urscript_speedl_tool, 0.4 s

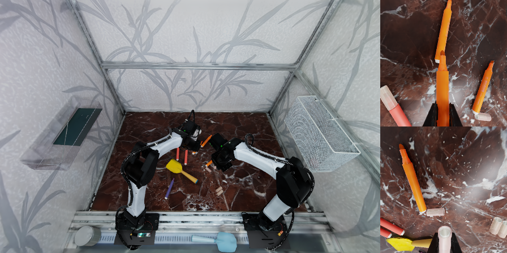R 155 803 368, -12 99 9, 54 14 -83, 14. L 46 813 490, 41 88 24, 85 -28 -44, 14. Camera 884, 1 78 63, 100 -1 0

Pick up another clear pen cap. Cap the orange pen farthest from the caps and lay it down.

speedl(in_tool([0.059, -0.093, 0.018, 0.28, -0.11, -0.19]), a=5) # right
rq_move(255) # right
speedl(in_tool([-0.090, 0.017, -0.035, -0.25, -0.09, -0.05]), a=5) # left
rq_move(255) # left
